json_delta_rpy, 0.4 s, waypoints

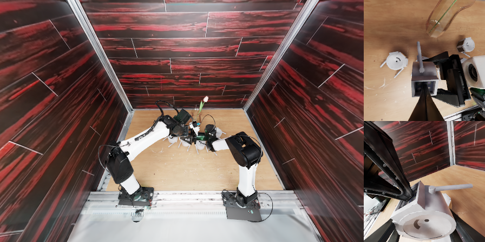R 343 38 138, 7 100 -6, 93 -8 -35, 72. L 331 46 187, 41 -19 -89, -5 -98 19, 0. Camera -58 26 795, 63 4 -78, 5 -100 -1

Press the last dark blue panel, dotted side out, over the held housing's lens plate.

{"right": {"position": {"x": -10.9, "y": 5.5, "z": 18.6}, "rotation": {"roll": 2.3, "pitch": -4.2, "yaw": 3.4}, "grip": 0.33}, "left": {"position": {"x": 8.0, "y": 5.5, "z": -36.1}, "rotation": {"roll": 2.5, "pitch": 2.3, "yaw": 0.1}}}
